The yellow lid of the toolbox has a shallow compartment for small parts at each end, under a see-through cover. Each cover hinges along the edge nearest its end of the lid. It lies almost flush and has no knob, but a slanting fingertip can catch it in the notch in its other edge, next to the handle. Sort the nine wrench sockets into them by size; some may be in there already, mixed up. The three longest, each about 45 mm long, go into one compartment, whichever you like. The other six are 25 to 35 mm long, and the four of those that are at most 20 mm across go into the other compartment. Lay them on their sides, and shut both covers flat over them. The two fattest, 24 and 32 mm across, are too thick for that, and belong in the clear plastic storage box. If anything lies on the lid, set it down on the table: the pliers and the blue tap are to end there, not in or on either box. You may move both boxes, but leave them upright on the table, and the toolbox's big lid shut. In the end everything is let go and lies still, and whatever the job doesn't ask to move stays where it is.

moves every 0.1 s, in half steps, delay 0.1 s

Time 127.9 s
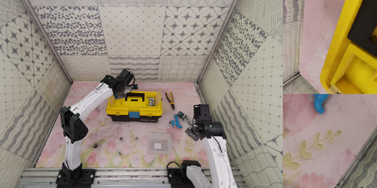C550 R575673334520589542567457560054 L464664396481578560520563425016

L500510500
L502512502
L502510502
L502510502
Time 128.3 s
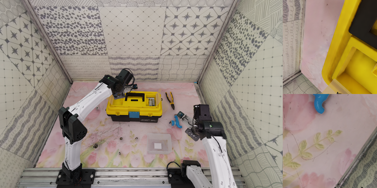C550 R575673334520589542567457560054 L464663396481577560520563425016

L504510502
L504508502
L504508502
L503508504
L504508502
L504506502
L502504502
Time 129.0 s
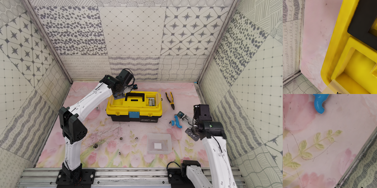C550 R575673334520589542567457560054 L464664396480578560519563425016

hold
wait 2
L500514502498500502490
L500528502496500501490
L500530502
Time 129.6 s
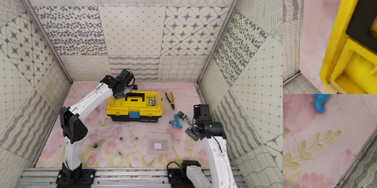C550 R575673334520589542567457560054 L464665396480578560519563424016

L498532504494500501490
L497526506
L495524505496500499490
L496522503
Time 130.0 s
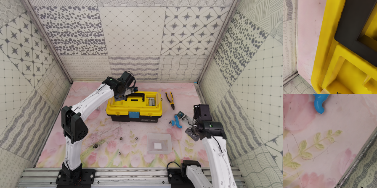C550 R575673334520589542567457560054 L464670396479579558518561423016

L498520504496502499490
L497520506
L495518505
L495516505
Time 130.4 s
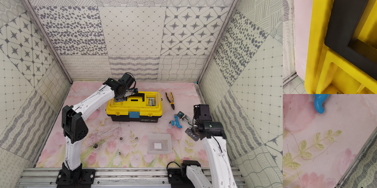C550 R575673334520589542567457560054 L464672396478579557516560422016

L493514505496500498490
L493510505
L493506505
L494506503
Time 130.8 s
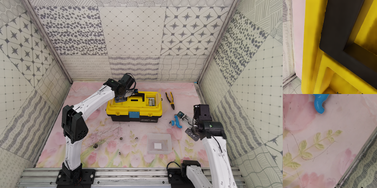C550 R575673334520589542567457560054 L464673396479580557516560422016

L494506503
L496504503
L498504502
hold
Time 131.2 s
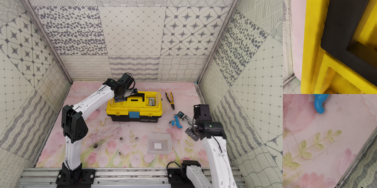C550 R575673334520589542567457560054 L463674396479580556517559421016

hold
hold
hold
L500498500500500500514
L500498500500500500509
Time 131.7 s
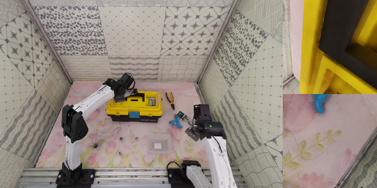C550 R575673334520589542567457560054 L463674396479581555517559421017

L500498500500500500507
hold
hold
hold
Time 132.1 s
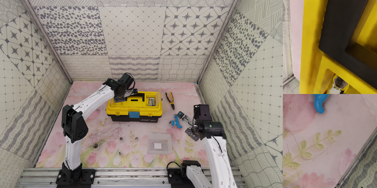C550 R575673334520589542567457560054 L463674396479581555517559421025

L500468500
L500442500
L485408520505498489500
L465392534509498477500
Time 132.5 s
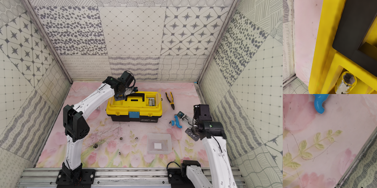C550 R575673334520589542567457560054 L464669398481580557518560422025

L440392541510496471522
L428398545512498467522
L427406531514500472512
L433408520517502476500
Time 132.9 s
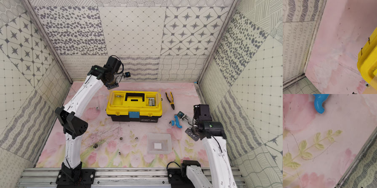C550 R575673334520589542567457560054 L454651407490576564532563429046

L433394506521502478500
L428370495529502479500
L421390490523500481500
L417424487514500484500
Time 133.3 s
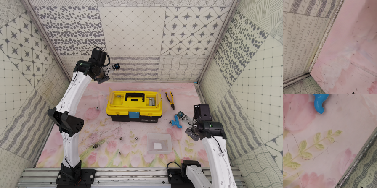C550 R575673334520589542567457560054 L441641411494573568539565435046

L437454490507502489500
L460502495497506492500
L478536495489508493500
L482556498483508492500
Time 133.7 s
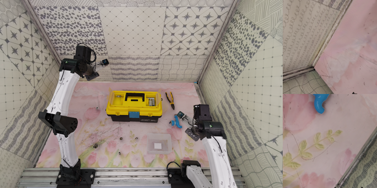C550 R575673334520589542567457560054 L429639412495573568544563435046

L490524499493506491500
L490522499493506491500
L494542499489506493500
L490568499481506492500
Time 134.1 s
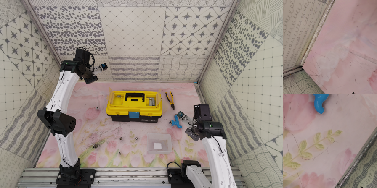C550 R575673334520589542567457560054 L426648411498579561544555429046

L494550499487504492500
L494554499487504492500
L496564498485504492500
L493580493479504491500
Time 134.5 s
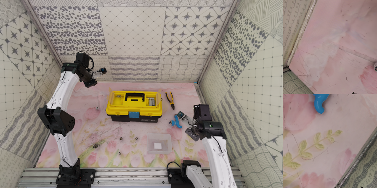C550 R575673334520589542567457560054 L423658410500585552545547424046

L494556497485504492500
L497558494485504492500
L500566488483504490500
L497582479477502489500
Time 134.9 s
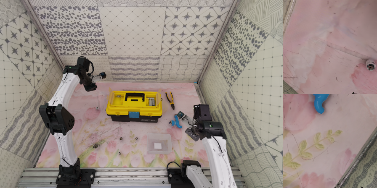C550 R575673334520589542567457560054 L421669409502590543546537419046

L498560486483502490500
L498560486483502490500
L501566480481502490500
L500580470475502487500
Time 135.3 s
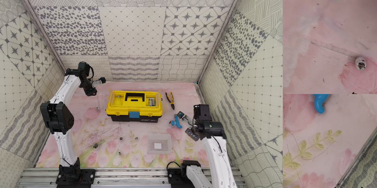C550 R575673334520589542567457560054 L419679406505594533547527416046

L499564476479502489500
L501560474481502490500
L504552472483502490500
L504552468483502490500
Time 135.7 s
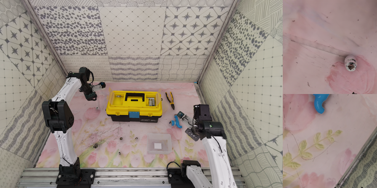C550 R575673334520589542567457560054 L418690403508597523548516414046

L504546472483502490500
L503538478487500490500
L505532478489500491500
L505528476489502491500
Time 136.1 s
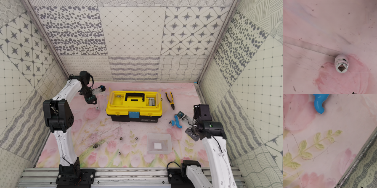C550 R575673334520589542567457560054 L417696399511598516549509413046

L506524481489502493500
L506520483491502493500
L506522481491502493500
L507524479489500493500
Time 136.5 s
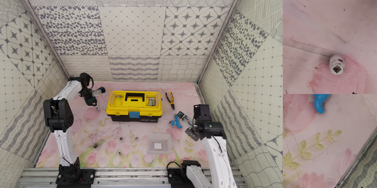C550 R575673334520589542567457560054 L417699398512598513549506413046

L505520480491500493500
L506514485493500493500
L506512485493500495500
L508508487495502495500
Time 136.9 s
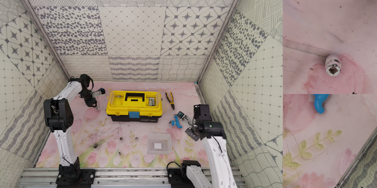C550 R575673334520589542567457560054 L417701397513599511550503413046

L508508487495502495500
L508506487495502495500
L508506487495500495500
L505504489495500495500
L503504490
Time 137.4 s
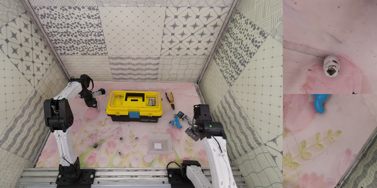C550 R575673334520589542567457560054 L417702396514598510549502413046

L503502492
L501502494
L499502496
hold
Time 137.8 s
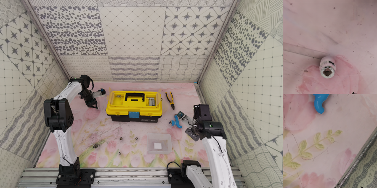C550 R575673334520589542567457560054 L418702395515598509549500413046

hold
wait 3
L501516504
L503532506
L505546509
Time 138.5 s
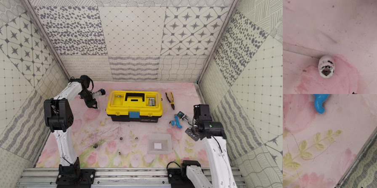C550 R575673334520589542567457560054 L418703395515598508549499413046

L506548513
L506532517
L508524519508500501500
L508518517508500501500
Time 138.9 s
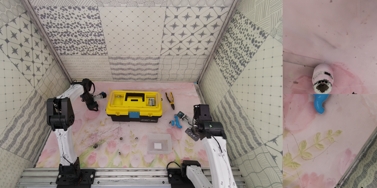C550 R575673334520589542567457560054 L418710394515599506549497413046

L508520515506500501500
L508518513
L508518513
L507516511
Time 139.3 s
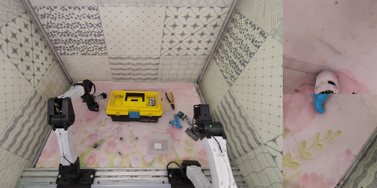C550 R575673334520589542567457560054 L418714395515599507549498413046

L507516511
L509512509
L509512509
L509506509
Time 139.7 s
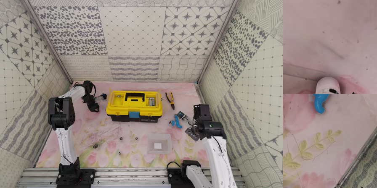C550 R575673334520589542567457560054 L418716396515599507549498413046

L507504509
L507502507
L509500507
L507500505
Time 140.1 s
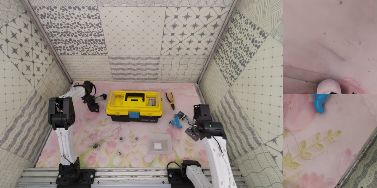C550 R575673334520589542567457560054 L418717396515599507550499413046

L507500505
L507500505
L505500505
L504498502
hold
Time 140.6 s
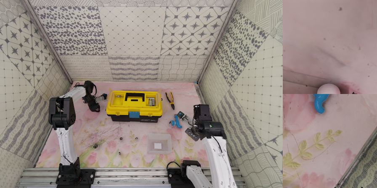C550 R575673334520589542567457560054 L419717397515598508550500413046

hold
hold
L498500500502500500460
L498500500502500500460
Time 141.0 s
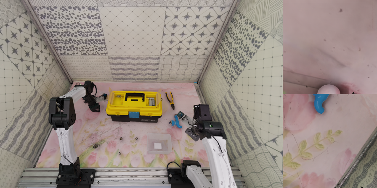C550 R575673334520589542567457560054 L419717397515598509550500413037

L498498500502500500473
L498498500500500500477
L498498500500500500477
L498498500500500500477
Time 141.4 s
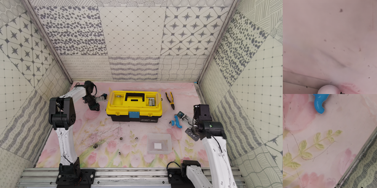C550 R575673334520589542567457560054 L419717397515598509550500413023

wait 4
L497468494
L494438487500498500490
L495402461501490496490
L498366439503482492490
L498346419507474491490
L501352399504468486490
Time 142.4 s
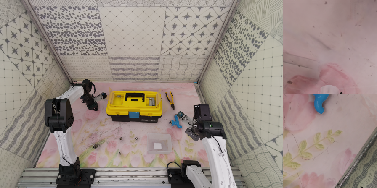C550 R575673334520589542567457560054 L419707391516598509553499415023

L504378386498466484490
L507398378494464481490
L520420390494470483490
L530432403496476485490
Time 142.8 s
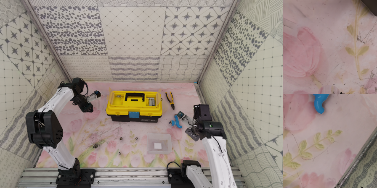C550 R575673334520589542567457560054 L419688374519597512565497424023

L539442416496482485490
L534460440498488488490
L549466448498496488490
L561468449499502490490
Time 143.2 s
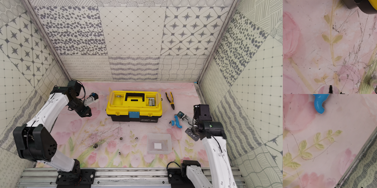C550 R575673334520589542567457560054 L422681362522597513571494430023

L576466443501508490490
L560468453501506490490
L561470461503508492490
L569476468503514492490
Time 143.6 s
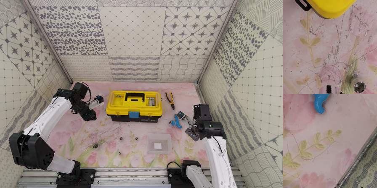C550 R575673334520589542567457560054 L432678354524596512567492426023

L583480466503520494490
L566482472503516494490
L564482476505514495490
L567480478507518495490
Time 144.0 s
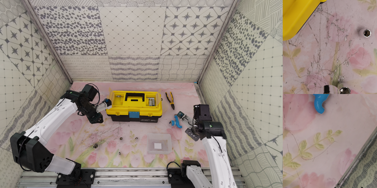C550 R575673334520589542567457560054 L444677349526596508558491419023

L582480476509522495490
L567480484511518495490
L566480488511516495490
L570482491513518496490
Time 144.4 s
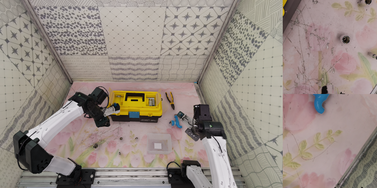C550 R575673334520589542567457560054 L455677343528596505547490412023

L582482486513522496490
L569482493511518495490
L569480495511516493490
L574480491511518493490
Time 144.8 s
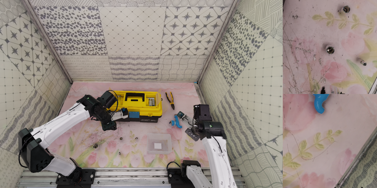C550 R575673334520589542567457560054 L465677338528596503535492407023

L587480483511522493490
L574482487511518493490
L572484487511514493490
L574482485511514493490
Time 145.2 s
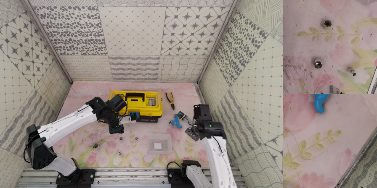C550 R575673334520589542567457560054 L475678333529596501523494403023

L587482479511518493490
L575482483509516493490
L572486485507514493490
L576488486507512495490
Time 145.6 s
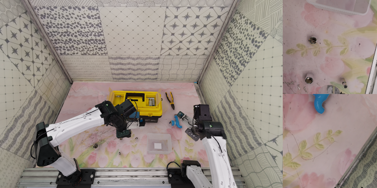C550 R575673334520589542567457560054 L486678328528596499512495401023

L589490479509516495490
L577490482507512495490
L576498491507510495490
L579504500506506497490
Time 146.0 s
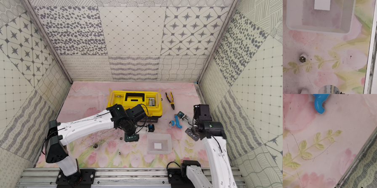C550 R575673334520589542567457560054 L496680323527596497502496400023

L593510502508508499490
L574506501506506499490
L569514509506504499490
L566522520506500501490
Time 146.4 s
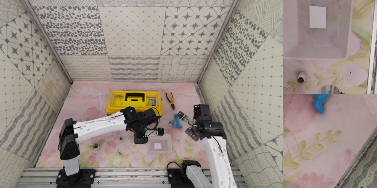C550 R575673334520589542567457560054 L507684322524597497497497400023

L577532526506500503490
L562528520
L553534513503502504490
L551538513503502504490
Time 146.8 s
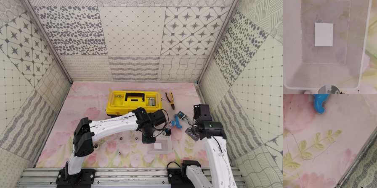C550 R575673334520589542567457560054 L516691325521598498497498400023

L549530512
L539550509504500502490
L528556506
L527544507
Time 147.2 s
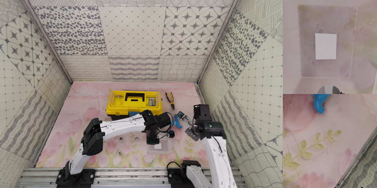C550 R575673334520589542567457560054 L521699326518598497496498400023

L522548505
L520546505
L518544504
L518538504
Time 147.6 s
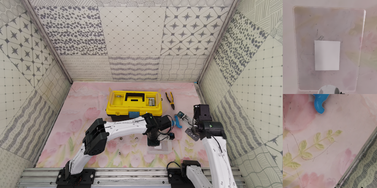C550 R575673334520589542567457560054 L522706327517598498496498400023

L516532504
L516522504
L514520502
L514520502
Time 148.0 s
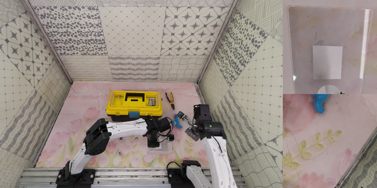C550 R575673334520589542567457560054 L523710327518598498496499400023

L510524501
L510524501
L510522501
L512516502
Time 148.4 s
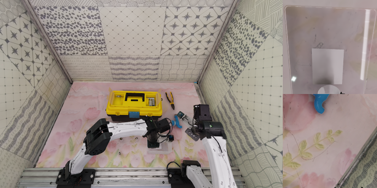C550 R575673334520589542567457560054 L523713327518598498496499400023

L510512501
L510508501
L508508501
L508508501
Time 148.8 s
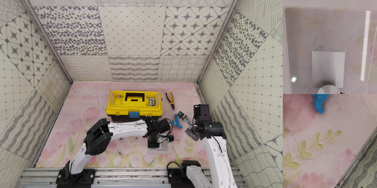C550 R575673334520589542567457560054 L523713327519598498496499400023

L508508501
L508506501
L506502501
L506498501
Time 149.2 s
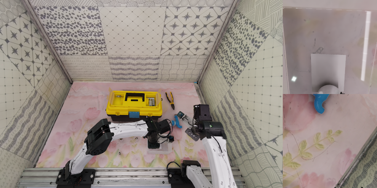C550 R575673334520589542567457560054 L523715327518598499497499400023

L506494503
L506494503
L504494502
L504494502
L504494502
L504494502
